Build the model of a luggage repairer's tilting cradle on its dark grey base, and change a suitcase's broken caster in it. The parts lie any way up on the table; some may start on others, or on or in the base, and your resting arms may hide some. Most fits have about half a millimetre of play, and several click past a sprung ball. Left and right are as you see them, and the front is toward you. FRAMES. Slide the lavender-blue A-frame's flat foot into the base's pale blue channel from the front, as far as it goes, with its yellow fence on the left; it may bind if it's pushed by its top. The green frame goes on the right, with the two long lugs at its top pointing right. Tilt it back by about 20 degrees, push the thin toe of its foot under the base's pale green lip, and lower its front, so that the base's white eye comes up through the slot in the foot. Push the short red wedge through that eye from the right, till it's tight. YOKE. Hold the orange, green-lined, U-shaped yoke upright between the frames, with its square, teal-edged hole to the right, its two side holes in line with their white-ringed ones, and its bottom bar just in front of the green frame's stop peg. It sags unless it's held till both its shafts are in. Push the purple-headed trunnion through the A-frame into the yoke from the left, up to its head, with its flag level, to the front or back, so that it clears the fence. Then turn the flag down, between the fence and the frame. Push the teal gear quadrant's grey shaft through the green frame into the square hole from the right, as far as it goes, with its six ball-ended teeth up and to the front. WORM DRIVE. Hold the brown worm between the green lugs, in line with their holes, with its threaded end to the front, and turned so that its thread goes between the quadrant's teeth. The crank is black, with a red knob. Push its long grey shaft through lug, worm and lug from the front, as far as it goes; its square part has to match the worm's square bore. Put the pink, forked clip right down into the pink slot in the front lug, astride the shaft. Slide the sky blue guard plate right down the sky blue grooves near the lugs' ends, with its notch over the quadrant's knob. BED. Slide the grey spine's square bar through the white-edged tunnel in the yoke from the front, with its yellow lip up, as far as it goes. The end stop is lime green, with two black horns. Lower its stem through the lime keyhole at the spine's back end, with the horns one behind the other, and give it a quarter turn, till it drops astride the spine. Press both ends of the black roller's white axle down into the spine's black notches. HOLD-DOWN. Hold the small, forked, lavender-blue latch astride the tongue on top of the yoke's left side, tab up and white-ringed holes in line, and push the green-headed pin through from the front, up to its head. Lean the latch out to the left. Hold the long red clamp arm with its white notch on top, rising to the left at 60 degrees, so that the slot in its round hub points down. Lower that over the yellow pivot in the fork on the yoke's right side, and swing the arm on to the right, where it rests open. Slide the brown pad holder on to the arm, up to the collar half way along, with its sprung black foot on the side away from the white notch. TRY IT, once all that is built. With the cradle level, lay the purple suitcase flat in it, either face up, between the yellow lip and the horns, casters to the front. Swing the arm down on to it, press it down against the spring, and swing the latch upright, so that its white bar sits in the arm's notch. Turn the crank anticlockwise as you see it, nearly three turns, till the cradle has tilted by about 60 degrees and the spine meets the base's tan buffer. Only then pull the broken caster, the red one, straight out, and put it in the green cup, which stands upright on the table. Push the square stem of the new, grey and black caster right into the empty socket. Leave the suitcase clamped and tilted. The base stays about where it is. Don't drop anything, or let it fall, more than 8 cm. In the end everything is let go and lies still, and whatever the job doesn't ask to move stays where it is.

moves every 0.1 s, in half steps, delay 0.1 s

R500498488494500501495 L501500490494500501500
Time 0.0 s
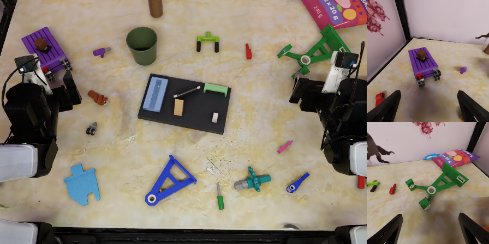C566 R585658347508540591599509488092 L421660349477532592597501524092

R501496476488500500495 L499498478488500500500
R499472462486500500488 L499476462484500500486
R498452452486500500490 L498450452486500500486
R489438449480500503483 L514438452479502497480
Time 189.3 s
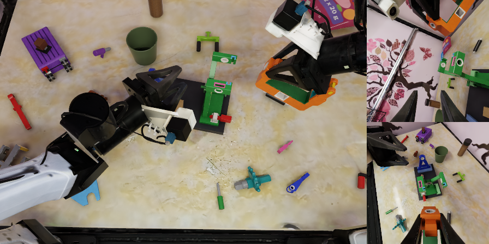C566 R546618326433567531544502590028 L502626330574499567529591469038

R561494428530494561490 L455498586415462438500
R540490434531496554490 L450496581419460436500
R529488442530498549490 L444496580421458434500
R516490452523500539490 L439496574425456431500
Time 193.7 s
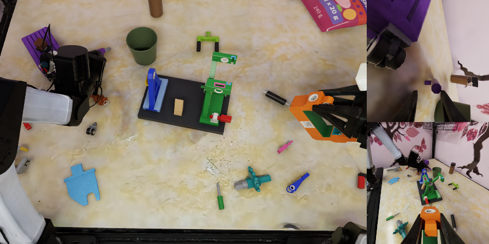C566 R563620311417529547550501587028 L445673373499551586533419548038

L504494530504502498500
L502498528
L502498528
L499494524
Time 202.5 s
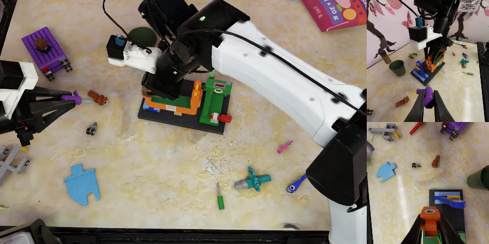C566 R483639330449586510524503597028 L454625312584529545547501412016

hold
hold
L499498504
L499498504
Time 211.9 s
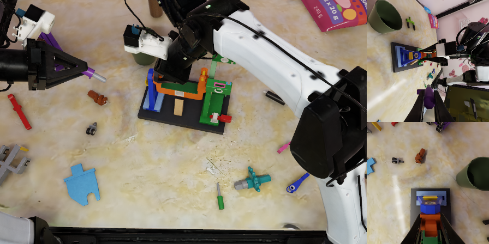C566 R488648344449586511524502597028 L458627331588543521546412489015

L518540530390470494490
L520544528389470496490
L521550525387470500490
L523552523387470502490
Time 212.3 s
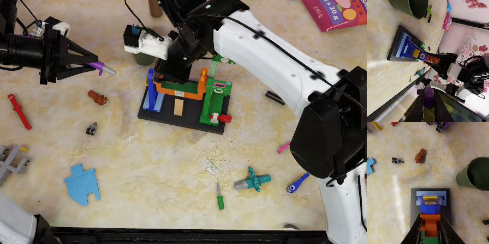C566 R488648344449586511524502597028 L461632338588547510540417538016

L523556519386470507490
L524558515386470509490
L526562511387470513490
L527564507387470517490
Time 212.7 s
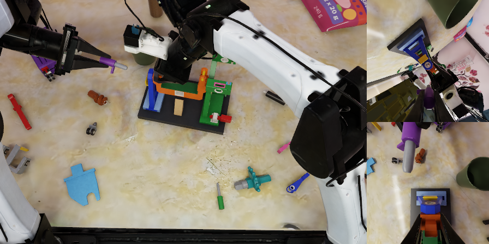C566 R488648344449586511524502597028 L465639344587550496534447578015

L525562503397472517490
L524560501408474518490
L521542493435482514490
L523526489457490510490
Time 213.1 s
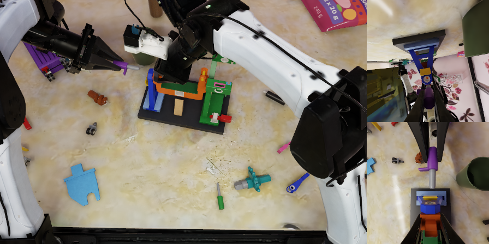C566 R488648344449586511524502597028 L470649348585551485525486596015

L518512484474496505490
L516508484482498504490
L508508487486498504490
L505508489488498504490
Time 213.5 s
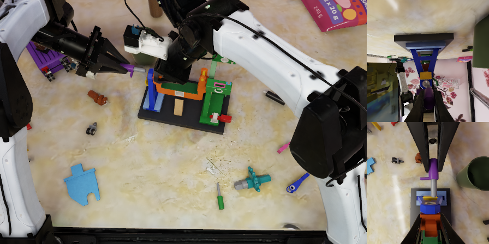C566 R488649344450586510524502597028 L473650348584551482523496597015

L500508488488500504490
L500508488490500501490
L500508488490500501490
L500508486490500501490
L500508488490500501490
L500506488490500501490
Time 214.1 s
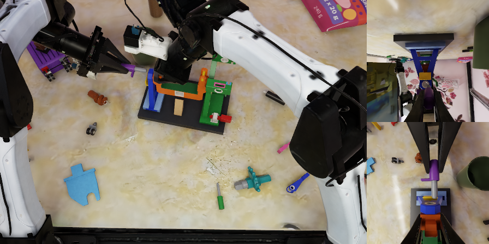C566 R488649344450586510524502597028 L473650347584551481523498597015

L501504490492500503490
L499504492494500503490
L499504496
hold
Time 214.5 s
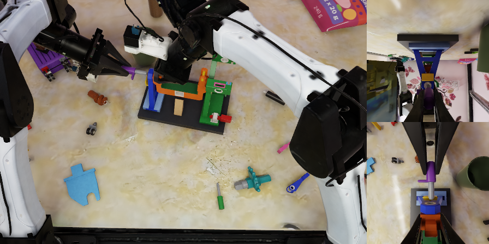C566 R488649344450586510524502597028 L473651346584551480523501597016

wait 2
L504500499
L508498497
L508498497
L504496499
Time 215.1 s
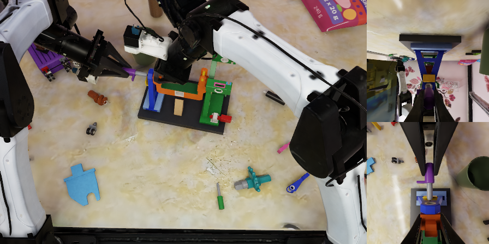C566 R488649344450586510524502597028 L474651345583551478523504597016

L501494504
L499492506506500499490
L499492506506500499490
L499492506506500499490
L499492506506500499490
L501492506506500499490
L501492506506500499490
L501492506
L501492504
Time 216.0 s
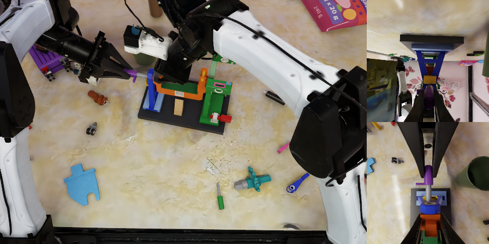C566 R488649344450586510524502597028 L474652345583551478523504597016

L501492504
L500492502
L500492502
L500494500
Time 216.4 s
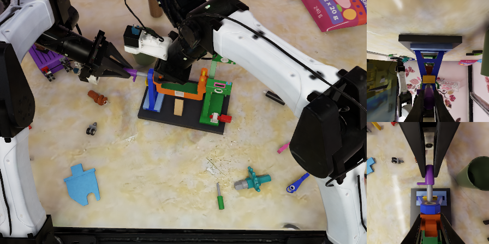C566 R488649344450586510524502597028 L474652345583551478523503597016

L500494500
L500496498
L500496498
hold
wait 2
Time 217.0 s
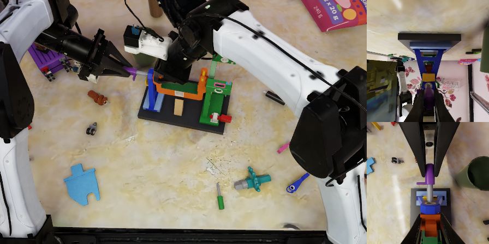C566 R488649344450586510524502597028 L474651346583551479523502597016

hold
L502502500
L504502499
L506502499
L506502499
L506504499500498498490
L508502499
L508502499
L510500499
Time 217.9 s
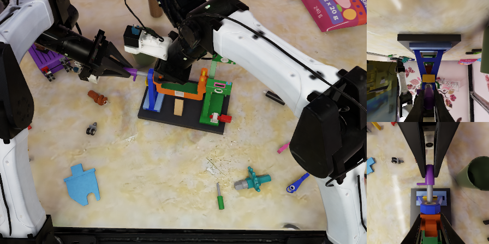C566 R488649344450586510524502597028 L474651346583552480523501597015

L512500498
L516498496
L518498498
L520498495
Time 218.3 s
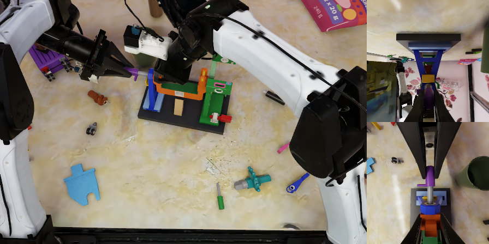C566 R488649344450586510524502597028 L475651346583552480523501597016

L522500495
L520502497
L518502498
L516502498
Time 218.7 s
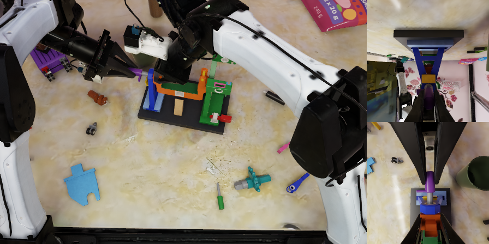C566 R488649344450586510524502597028 L478651345583552480524500597016

L518502498
L518502498
L518500498
L518500498
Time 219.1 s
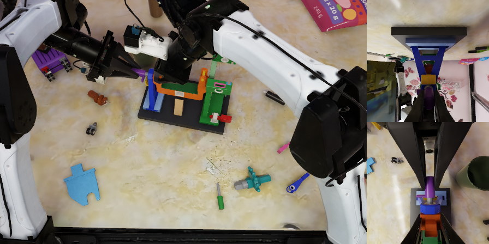C566 R488649344450586510524502597028 L480651344583552480523501597015

L518498496498500496490
L517496494497500494490
L517494494497500492490
L517494494495500493490
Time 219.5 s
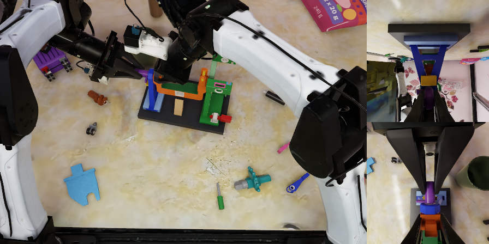C566 R488649344450586510524502597028 L481651344583552479524500597015

L517492492495500493490
L521490491495500491490
L521490491495500491490
L521492491495500493490
L521490491495500493490
L521492491495500493490
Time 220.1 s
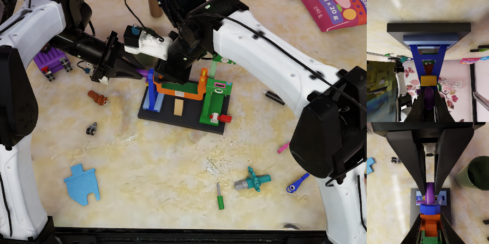C566 R488649344450586510524502597028 L482651344583552479524500597015

L521492491495502493490
L521490491495502493490
L519492491495502493490
L519492491495502493490
L500500500500500500490
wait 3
L507498509517500494490
L512494519535500487490
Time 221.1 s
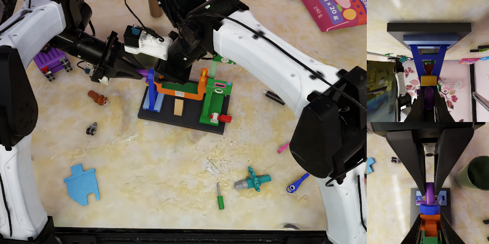C566 R488649344450586510524502597028 L482651344583552480524500597015

L511492525558502482490
L510488531576502478490
L510486529585502475490
L510482529589504474490
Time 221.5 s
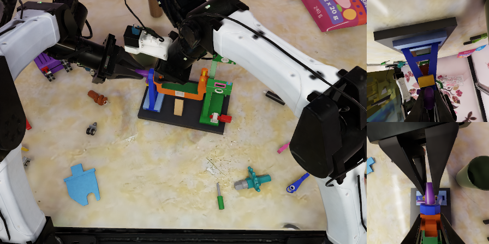C566 R488649344450586510524502597028 L482651344586551492523476594015

L510478529591504474490
L510474527591506474490
L509472523591506474490
L509468521592506476490
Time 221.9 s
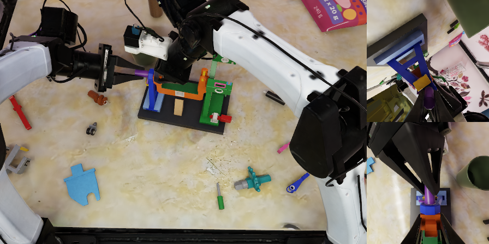C566 R488649344450586510524502597028 L482650344590543511519440578015

L508468517590506476490
L508466513588508477490
L507464509586508479490
L507464505584508479490
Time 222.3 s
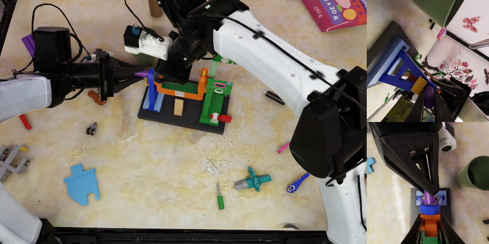C566 R488649344450586510524502597028 L482650344593529524513415551016

L506464503582508481490
L506462501584510481490
L506480499573510485490
L506496497563508486490
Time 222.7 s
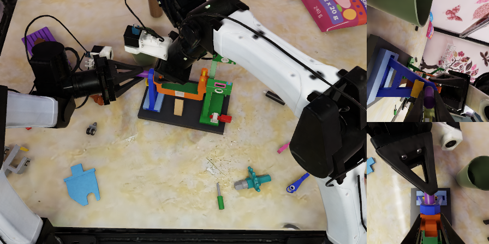C566 R488649344450586510524502597028 L482650344594514530507403525016

L505496495547506490490
L503494496533504494490
L503494496522502497490
L505496495518502498490
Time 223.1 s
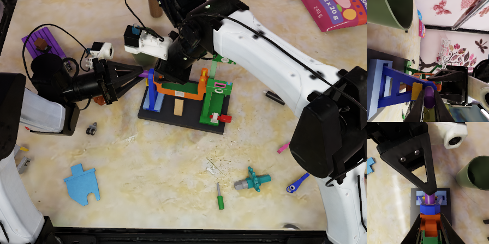C566 R488649344450586510524503597028 L482650344595505530502400509016

L505496495518502498490
L505496495516502498490
L505496495516502500490
L505496495516502500490
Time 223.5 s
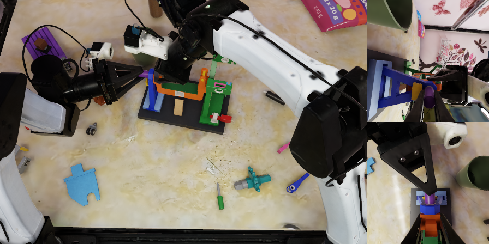C566 R488649344450586510524503597028 L482650344595504530502400508016

L502496498516502500490
L500496502516500500490
L498496502514500500490
L499496504514498500490
L498496502514498500514
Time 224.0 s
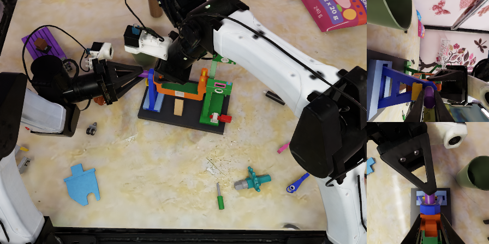C566 R488649344450586510524503597028 L482650344595504530502400507016

L498496502514498500511
L499496504514498500509
L488496514512492498500
L490498513512492498500
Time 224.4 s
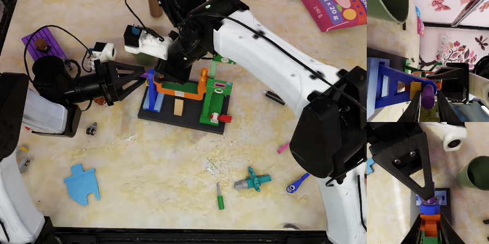C566 R488649344450586510524502597028 L483649342596503528502400506026

L490498513510492499500
L474498503506496499500
L465500496
L465502494500500500500
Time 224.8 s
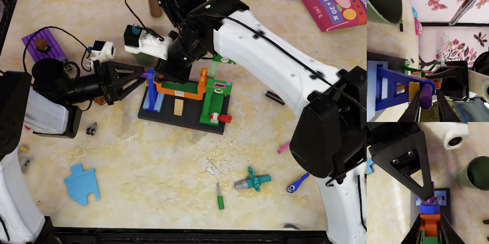C566 R488649344450586511524502597028 L482649342596501528502400500026

L465502494498498500500
L471502496
L471502496494496501500
L472500500494496501500
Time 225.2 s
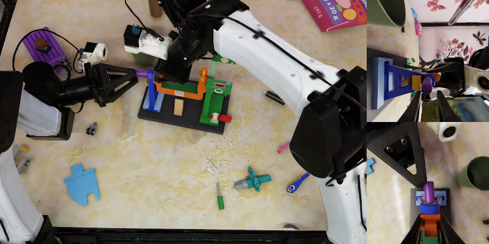C566 R488649344450586511524502597028 L478649341596501528502400499026

L474498499496496501500
L474496501
L476494499
L478494501
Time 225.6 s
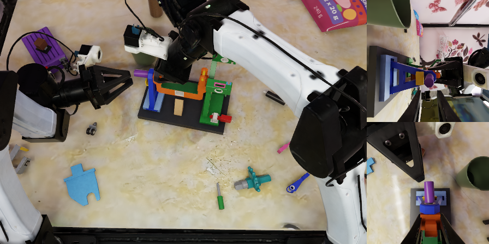C566 R488649344450586511524502597028 L474650340596502529502400500026

L484492502
L488492502
L492492503
L492492503
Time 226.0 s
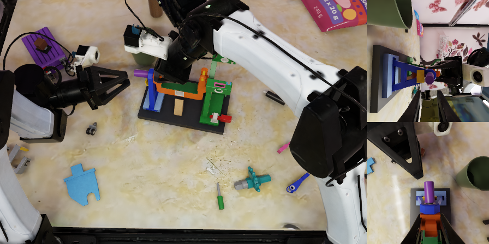C566 R488649344450586511524502597028 L473650340596502528502400500026

L493492505
L493492505
L492492503
L494492503
L496494502
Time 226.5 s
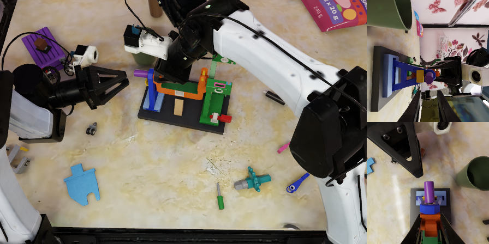C566 R488649344450586511524502597028 L472650340596502529502400500026

hold
hold
R496498502503502506490
R493496505504502512490
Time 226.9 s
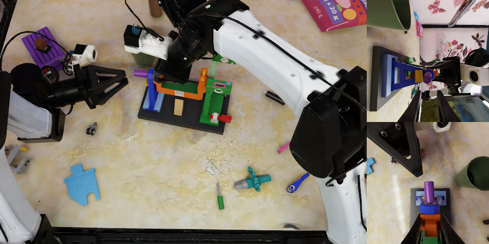C566 R488649344450586511524502597028 L472649340596502529502400500026

R496498501504502514490
R502502498501502510490
R502502498499502508514
R500500498499502504510
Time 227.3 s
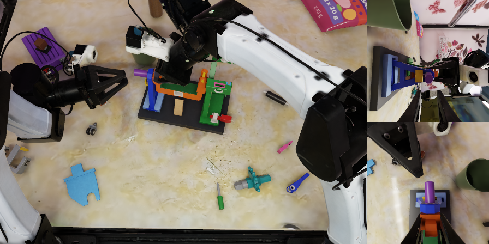C566 R488649344446583512524501597028 L472649340596502529502400501026

R502502498499502504509
hold
hold
R500492498
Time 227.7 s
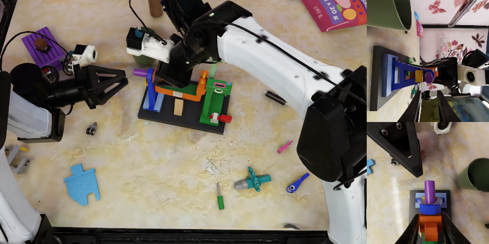C566 R488650344446583512524501597038 L472649340596502529502400501026

R500488500
R511476495498502500500
R525464489496500499500
R533446490498500500500
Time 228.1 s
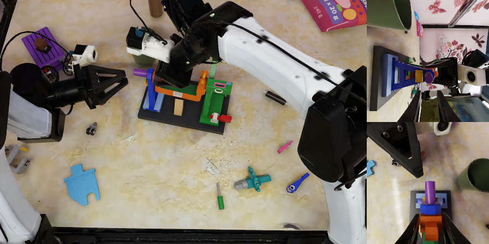C566 R488649344445583512524502597038 L472649340596502529502400501026

R537430493
R526442497
R514460496
R507486489
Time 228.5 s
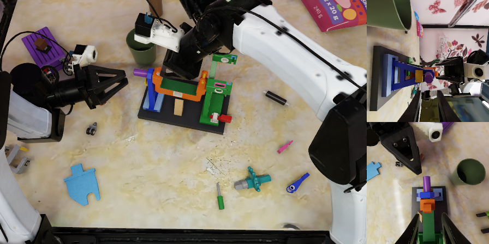C566 R492641345444582513526503596038 L472649340596502529502400501026

R503498490
R501498492
R501498494
R499498496
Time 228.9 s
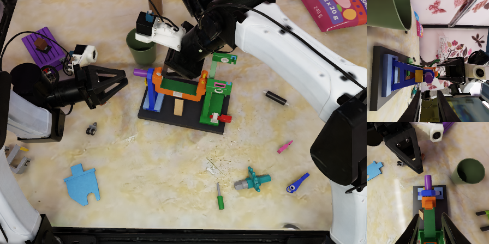C566 R493640344444582512526503597038 L472649340596502529502400501026

hold
hold
hold
R498504500
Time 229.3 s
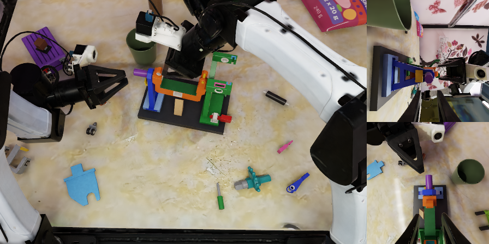C566 R493639343445582512525503597038 L472649340596502529502400501026

R498504500
R498504502
R500504502
R500504502
R500506500
R498506500
R500506500
R500506500
R500506500
R500506500
R500506500
R500506500
R500506500
R500506500
R510500501498500502500 L506508497496498502500
R520494497 L511518495493498507500
R538484497497500506500 L520526485490494515500
R556470499497500508500 L527530478489492522500
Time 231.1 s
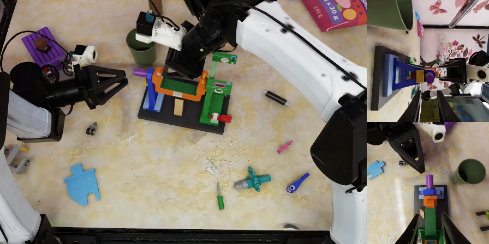C566 R494640343444582510524505597038 L472650341595504530503400502026

R574448498500500514500 L544540462486490534500
R584424493504500518500 L550554453482488545500
R586416481505498520500 L564566435477484559500
R584416475505498520500 L573572424475482572500
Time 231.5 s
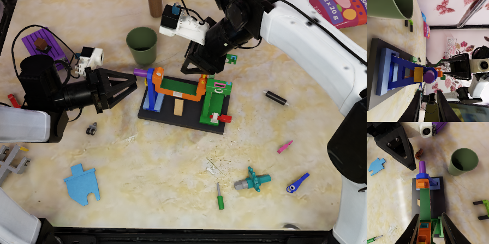C566 R506638345441580510527508596038 L480650336593517534517402503026

R581426469503498520500 L576576414474480578500
R580434465500498518500 L571576412474478582500
R579436460501498520500 L562576415476476584500
R579436456503500520500 L559566422481476585500
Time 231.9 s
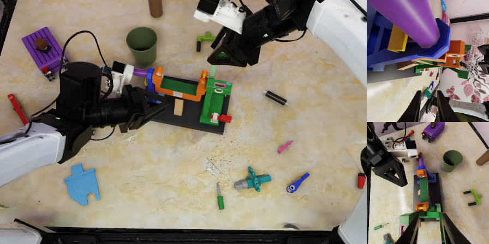C566 R519628344434574512529510595038 L497654322582547534547412510026

R578434450505500522500 L555554424485476585500
R574432446507500521500 L551548423485474585500
R571432442507500523500 L546550421485474585500
R569436439507502525500 L542560418485474589500
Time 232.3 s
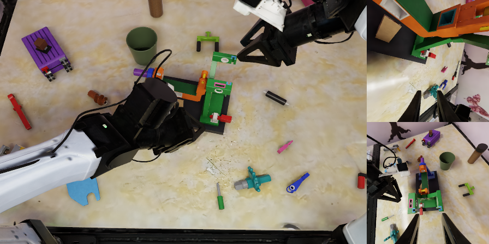C566 R533621340428567516532511594038 L515656307561573532573433513026

R566438433509502525500 L532558421487476586500
R562438430510504527500 L525550424489480584500
R557436426513504526500 L513542432490482578500
R555438424514506528500 L508538436491484574500
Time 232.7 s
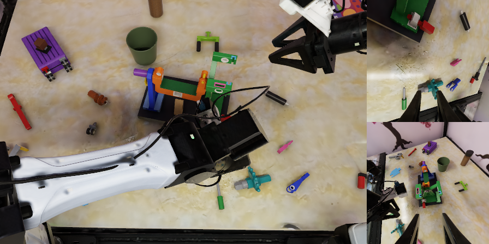C566 R546613334422558523535511593038 L532660294533590529590461518026

R550440421518508528500 L499536442493486569500
R546442419520508530500 L495532446494488565500
R538446420520510528500 L488530451497490559500
R533448425521510525500 L482526458499492553500
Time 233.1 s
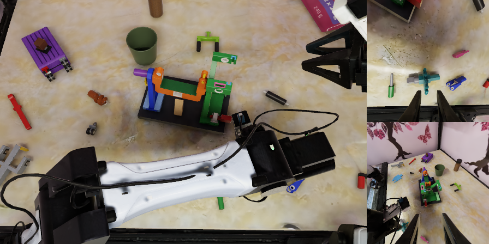C566 R557605324418546534542507591038 L544662286513596526595481523026

R524458432519508522500 L474526469500494546500
R516464439517508520500 L471524478501496540500
R508474451512506517500 L470522484500496534500
R505482457508506513500 L472522487502498528500
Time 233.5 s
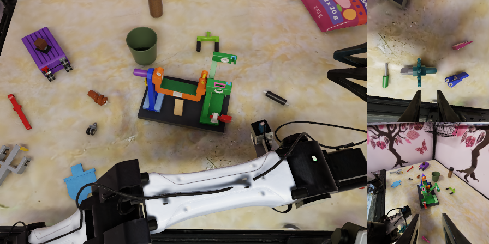C566 R563599316418535545548502588038 L548663282503597525597491524026

R498488470505504509500 L468522490503498526500
R495492476503502506500 L465522492503500524500
R494494483 L465522492503500524500
R494494487 L467522494503500522500
